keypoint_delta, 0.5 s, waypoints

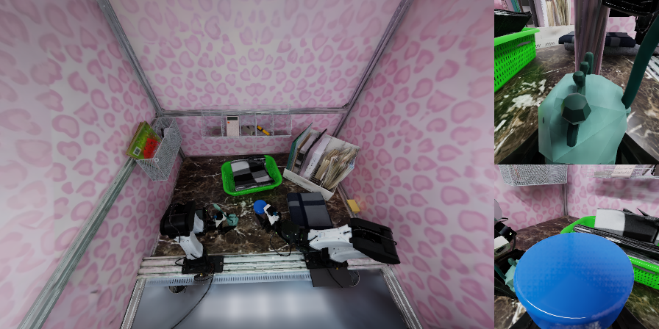R 53 748 310, -66 17 73, 74 -1 67, 56. L -102 861 303, 96 15 23, 23 -1 -97, 62. Camera 898, -2 77 64, 100 2 0

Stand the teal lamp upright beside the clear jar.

R500500500503500503497500497 L500500500499502505500502496
